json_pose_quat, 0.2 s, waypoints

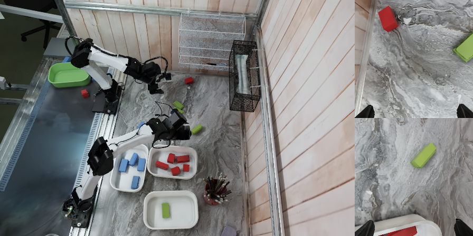R 429 44 139, 37 38 -85, 92 -6 38, 88. L 292 370 104, 51 32 -80, 13 -95 -29, 90. Camera 451 -510 1233, -4 51 -86, 100 8 0
{"right": {"position": [0.429, 0.044, 0.139], "rotation": [0.001, 0.673, 0.686, 0.277], "gripper": 0.088}, "left": {"position": [0.292, 0.370, 0.104], "rotation": [0.161, -0.948, -0.020, -0.273], "gripper": 0.090}}

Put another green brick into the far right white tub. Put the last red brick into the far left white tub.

{"right": {"position": [0.419, 0.091, 0.152], "rotation": [-0.056, 0.701, 0.632, 0.325]}, "left": {"position": [0.337, 0.389, 0.104], "rotation": [0.175, -0.896, -0.123, -0.388]}}
